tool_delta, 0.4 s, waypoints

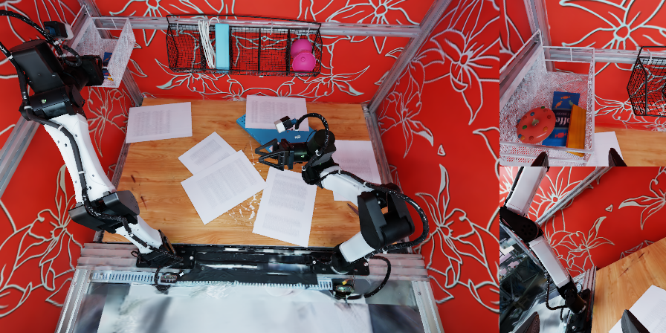R 45 649 390, -99 -6 -12, -13 58 81, 60. L -430 464 576, -7 29 95, 100 -2 8, 46. Camera 939, 1 88 47, 100 -2 0

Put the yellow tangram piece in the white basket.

R500500500499501499500 L512505484499507502501
